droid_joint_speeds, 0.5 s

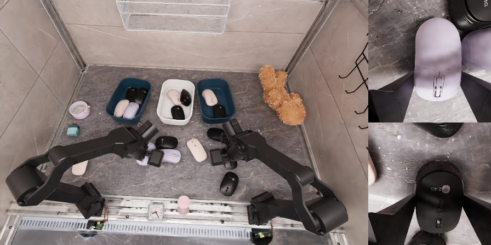R joints 26 75 39 -42 3 12, 214 -211 29, 20 5 -98, 23 -97 0, 56. L joints -42 82 44 -42 -5 -27, 199 145 28, 19 -6 -98, -25 -97 1, 55. Camera -111 -24 821, 52 1 -85, 4 -100 2

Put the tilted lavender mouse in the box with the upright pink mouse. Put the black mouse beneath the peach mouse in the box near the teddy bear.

[0.00, -0.06, 0.18, -0.25, 0.00, 0.00, 0.54, 0.00, -0.07, 0.16, -0.24, 0.00, 0.00, 0.54]
